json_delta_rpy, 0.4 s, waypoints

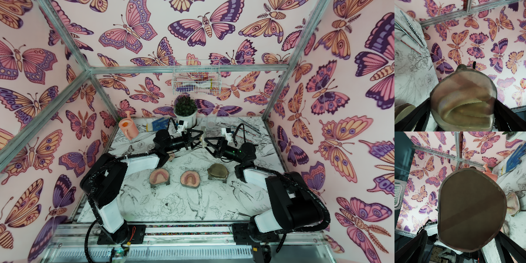R 334 -92 244, 39 91 11, 27 0 -96, 95. L 377 -64 241, 27 -96 7, -24 0 97, 88. Camera -49 -48 798, 64 0 -77, -1 -100 -1

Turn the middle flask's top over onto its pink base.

{"right": {"position": {"x": 20.6, "y": -2.8, "z": -6.6}, "rotation": {"roll": -0.2, "pitch": 0.9, "yaw": -1.0}}, "left": {"position": {"x": -0.9, "y": -0.7, "z": -2.1}, "rotation": {"roll": 0.3, "pitch": 0.4, "yaw": -0.6}, "grip": 0.63}}
